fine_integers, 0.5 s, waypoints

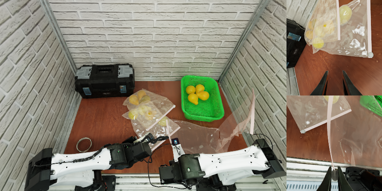R 71 -110 147, 48 -10 -87, 18 -96 21, 12. L 178 99 132, 73 -16 -66, -62 -57 -54, 28. Camera -127 67 883, 63 -1 -78, -1 -100 0
7089,-11032,14678,28705,3415,7240,1180,17767,9878,13210,-23245,13097,-11488,2752

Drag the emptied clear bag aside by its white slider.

7537,-18442,10975,28570,1668,3088,760,24801,2951,15518,-22984,13852,-12727,2800
